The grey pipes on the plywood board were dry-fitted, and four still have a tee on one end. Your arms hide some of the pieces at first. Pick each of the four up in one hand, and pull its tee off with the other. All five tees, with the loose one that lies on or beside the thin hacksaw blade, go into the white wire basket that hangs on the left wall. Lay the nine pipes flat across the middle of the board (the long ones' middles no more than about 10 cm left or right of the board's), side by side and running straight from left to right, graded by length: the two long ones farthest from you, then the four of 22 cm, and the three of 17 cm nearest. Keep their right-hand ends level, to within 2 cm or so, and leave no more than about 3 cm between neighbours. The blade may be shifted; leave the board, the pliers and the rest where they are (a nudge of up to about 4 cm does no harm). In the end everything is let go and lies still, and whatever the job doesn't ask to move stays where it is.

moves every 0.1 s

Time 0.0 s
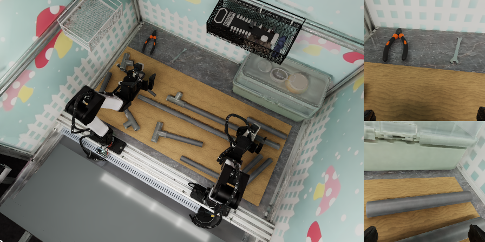C571 R599780333571531563570480431094 L458780417535531588593499464094

R495495496495498505476 L496495493494501503476
R490490492491496510476 L492491486489502505476
R485483489487494514487 L488484479484503508487
R483483488484493517500 L487483477481503509500
R480497483479493521500 L486492474476504512500
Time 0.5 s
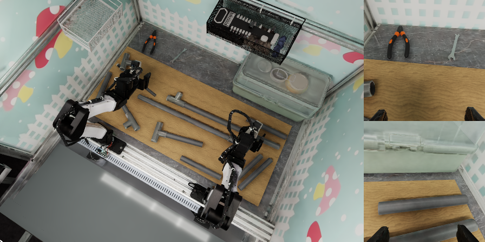C571 R596769331565541564575481437070 L455771412535541584593499462071

R476507477475493524500 L483502469472504514500
R474510474474493525500 L481506466470504515500
R473506473475493525500 L480505463470505515500
R472501473476493524500 L480501462471505514500
R471498473477492524500 L479498461472505513500
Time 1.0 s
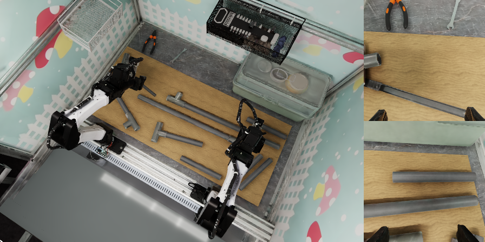C571 R590766326548567556583485446070 L450767405531566569591500459071

R471498473478492523500 L480496462474505513500
R473501475479493521500 L481495465477505511500
R475504476481493519500 L484497469480505510500
R480505481486495514500 L488502476485503507500
R484502483489496511500 L490502479487503506500
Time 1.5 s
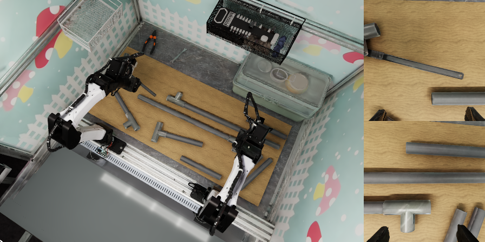C571 R584762321529585543589493455070 L445763396524583550590500456071

R486500486491496510500 L492499482489503505500
R488496489492497509500 L493494486491503504500
R490495490493497508500 L494492488492502504500
R489496490493497508500 L493493488492502504500
R489496490493497508500 L494493489492502504500
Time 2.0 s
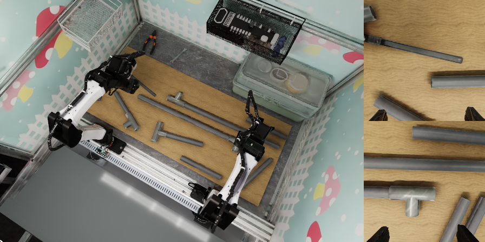C571 R581761318520591536591497458070 L443762391520590540589500454071

R490496491494497507500 L494494489493502503500
R492497493495498506500 L495495491495502502500
R494499494497499504500 L496496493497501501500
R495499495498499503500 L498496496
R496499496498499503500 L499495498
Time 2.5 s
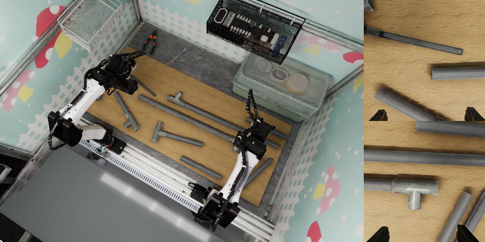C571 R579761317516593533591499459070 L442762389519592535588500453071

R496499496498499503500 L499495498
R497498498 L499495499
R498499499 L500495499
L500497499
hold
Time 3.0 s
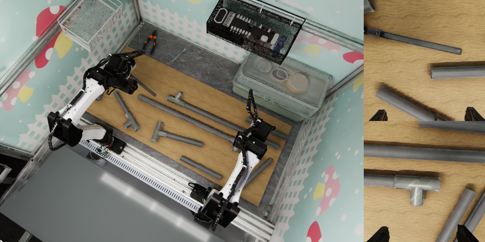C571 R578761316513594532592500460070 L441761389519592535588500453071

hold
hold
hold
hold
R490502502501493500483
R480505504502487500483
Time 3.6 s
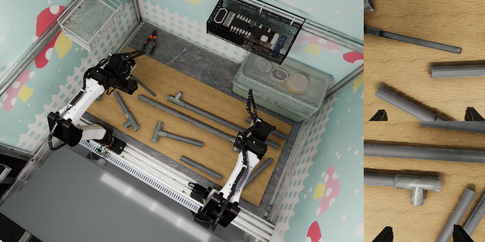C571 R578761316512594532593501462058 L441761388519592535588500453071

R469508506503480500491 L504497496500502496490
R461511507503476501500 L509493493501504492490
R460511507504474501500 L514490488501507488494
R461511508504474501500 L516489486501508486500
R460511508504473500500 L518491485501508485500
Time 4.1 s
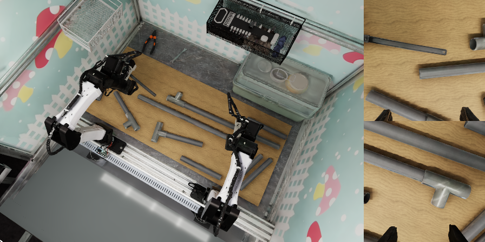C571 R564764319501594535600503491054 L445757385531588535585491448061

R460510508505473500500 L519494485500508485500
R460510508505473501500 L520494485501509485500
R461510507505474501500 L521492486501509484500
R460510507505473501500 L522491486501509483500
R459511507505473501500 L523490486501509483500
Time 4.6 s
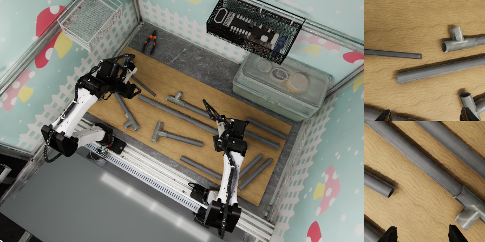C571 R551768321489592536598504521054 L449753380548582532578478441061

R459511507505473502500 L523490485501510483500
R460511507505474502500 L523489485501509483500
R460512506504474502500 L523489485501509483500
R460514506503474502500 L524488485501509482500
R459515505503473502500 L524488485501509482500
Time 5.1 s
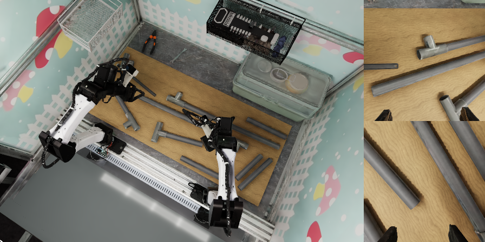C571 R534771325474590534583503555054 L456749374567569528565465432061

R459515505503473502500 L524487485501509482500
R459515504503473502500 L524486484501509482500
R459515504503473502500 L524486484501509481500
R460514504503474503500 L523485485501509481500
R460512504504474503500 L523485485501509481500
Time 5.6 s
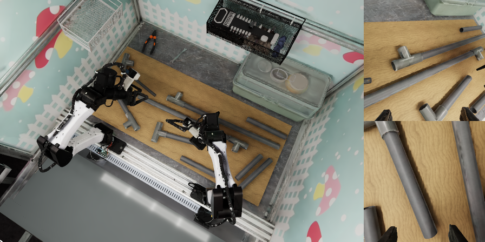C571 R520776327463590525560503580054 L462745368581554522550455426061

R462510505504475503500 L522484486501509482500
R465507505505477503500 L520485487501508484500
R470504506505481503500 L517486490501507486500
R479501504504487503500 L513489494500505490500
R484503503503490502500 L511491495500504491500
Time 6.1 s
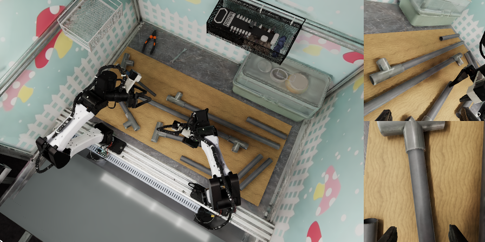C571 R510780329457588518541502591054 L467742364589542516538449422061

R487505502502492502500 L510493494500504492500
R487508501502492502500 L509495493500504492500
R487508500501493502500 L509495494500504493500
R488508499501494502500 L508495495501504493500
R488509498500494502500 L508495495501504493500
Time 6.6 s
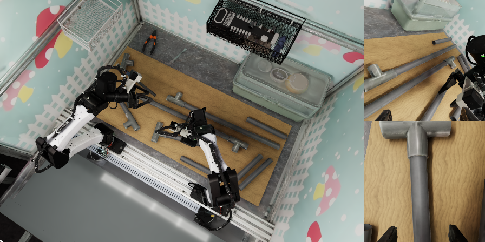C571 R507782330455588517534499594054 L469740363592536513532447421061

R489510498500494502500 L508496494500503494500
R490509497499495502500 L507496495500503495500
R492507496499496502500 L506497496500502496500
R493504495499497502500 L504499498500501497500
R494503494 L504500498500502497500
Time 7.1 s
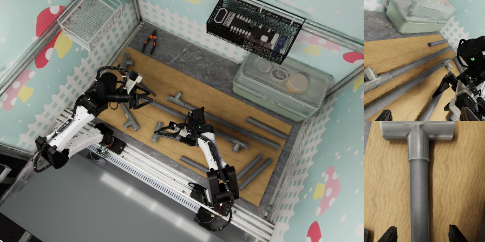C571 R506783331455588516531499595054 L470739362594533512529446421061

R494504494 L503501498
R495504494 L503501499
R496504494 L502500499
R498504495 L502498499
R499503496
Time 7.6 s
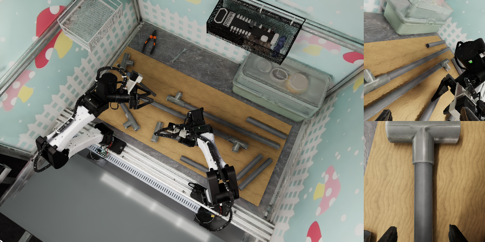C571 R504784330453587514529500596054 L471739362595531511527446420061

R500502498
hold
hold
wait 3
R500509501
R500517501
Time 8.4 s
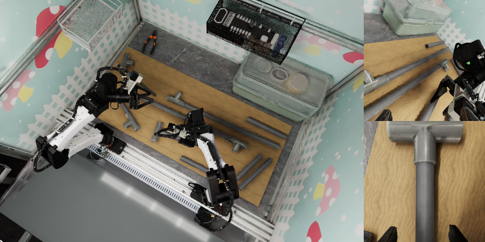C571 R504786330453587514529500596054 L471739361595530510526446420061

R500526501
R500529503
R499525506
R499521507504500500500
R499514508504500501500
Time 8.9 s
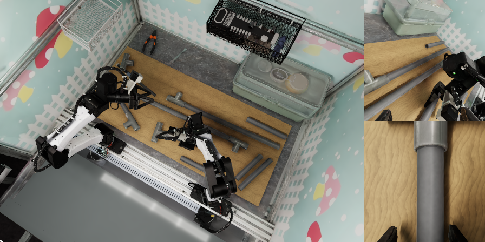C571 R504797328453588512529503596054 L471739361595530510526446420061

R499510508504501500500
R499505507503501500460
R499502505502501500460
R500501504501500500465
R500501503501500500474
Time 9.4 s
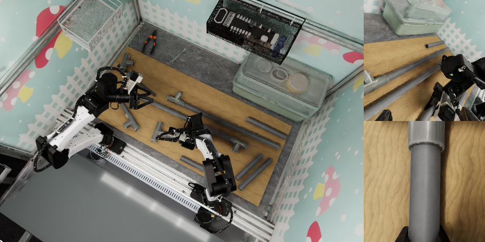C571 R504799330453587513529501596027 L471739361595530510526446420061

R500500503501501500474
R500500503501501500474
R500485504
R500470505503500500490
R499465505
R500453506505500500490
R500444507507500500490
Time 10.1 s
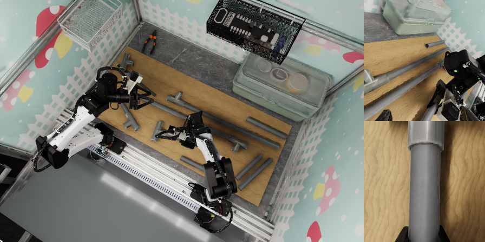C571 R505793330454588513529501596027 L471739361595531510526446420061

R501439506510500500490
R502438504512499499490
R504444504518498497490 L498502495500503499512
R505449506522497496490 L496504489499507498512
R507453508527496495490 L494506482499511497507
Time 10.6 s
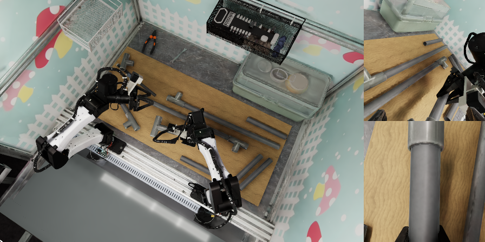C571 R506776331456586527527484595027 L471740360595530507523444420072

R508456510529496494490 L492505479499514495500
R508458511530497494490 L492504477499515494500
R507457515531497494490 L492504475499516494500
R507455517533497494490 L492503473500517494500
R508452519534497494490 L491503474500517493500
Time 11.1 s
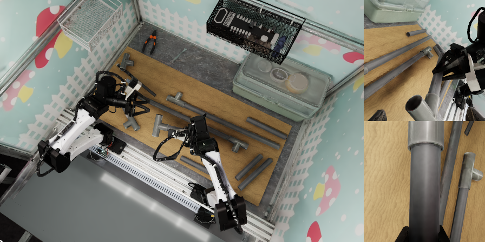C571 R509766331461580546520459589027 L468743353596526492509441419072

R505460517527498496490 L493501481500513495500
R504459517526498497490 L495501482500512495500
R504461517525499497490 L496501482500512495500
R504460514526499498490 L496502483499511495500
R503463513522499499490 L496501488499508496500
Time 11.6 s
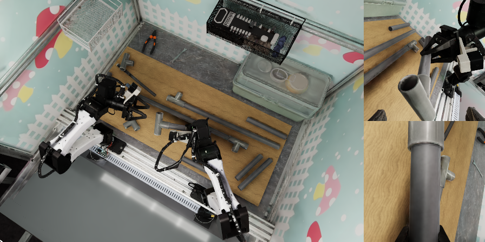C571 R511760334464570561512438578027 L466744346595520477493441420072

R502462513521500500490 L500499491500506497500
R502464514520500500490 L503498493501504498500
R503464513520500500490 L505499494501503498500
R503463512520500500490 L506499495
R503462512520501501490 L507499498
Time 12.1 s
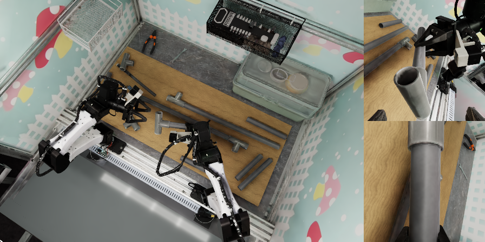C571 R511756335463564568508430571027 L467745343594518472488440421072

R503462512520501501490 L507498500501499498500
R503464511518501501490 L506497502
R503467510515502502490 L504496504
R502469509513502502490 L502495504
R502470508512502503490 L501496504
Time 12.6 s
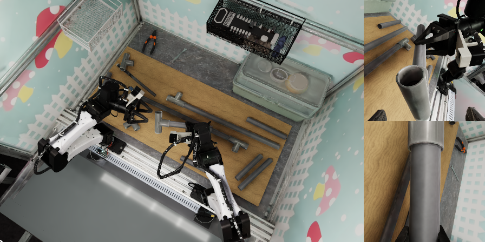C571 R511754336463560571505425566027 L469746342594518471487440421072

R502471508512502503490 L501497503
R502471508512503503490 L501497503
R502473508511503503490 L501497502
R502480507508502502490 L500498501
R501488505504501502490
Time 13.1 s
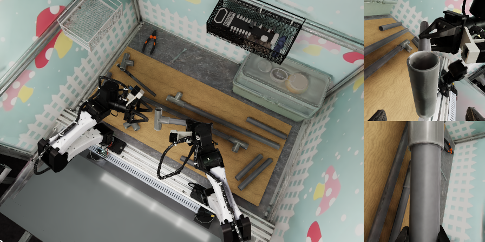C571 R512748337463553576507420559027 L469745343595517473488441420072

R501494503
R500496502
R499496501
R499497501
R499497501
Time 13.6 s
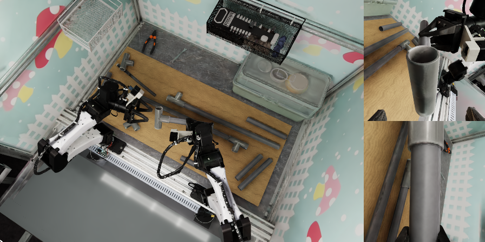C571 R512747337463552577508419558027 L469745343595517473488441420072

R499498500
hold
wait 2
L505502500499501501500
L509503499
L515504498
